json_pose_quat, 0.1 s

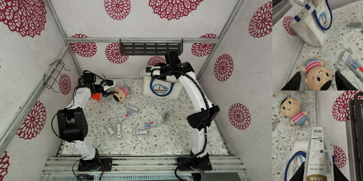R 477 -63 341, 57 52 -64, 76 -4 64, 40. L 436 204 235, 41 -81 -42, -88 -23 -42, 58. Camera -128 59 886, 64 -1 -77, -1 -100 0
{"right": {"position": [0.477, -0.063, 0.341], "rotation": [0.053, 0.586, 0.690, 0.422], "gripper": 0.040}, "left": {"position": [0.436, 0.204, 0.235], "rotation": [0.162, 0.592, -0.601, 0.512], "gripper": 0.058}}

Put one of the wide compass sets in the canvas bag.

{"right": {"position": [0.501, -0.096, 0.361], "rotation": [0.100, 0.577, 0.675, 0.448], "gripper": 0.000}, "left": {"position": [0.418, 0.242, 0.253], "rotation": [0.115, 0.622, -0.573, 0.521]}}
